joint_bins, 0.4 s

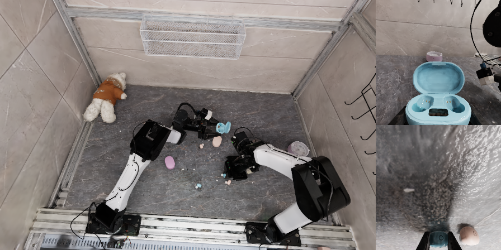R joints 26 95 48 -39 -19 102, 223 -143 17, -9 32 -94, -97 -22 1, 19. L joints -28 153 93 71 70 -15, 417 -100 91, -15 -99 7, -98 16 8, 59. Camera -84 40 869, 55 1 -83, 5 -100 3

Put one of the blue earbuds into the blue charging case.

137 117 164 101 162 98 44 128 128 128 128 128 128 133
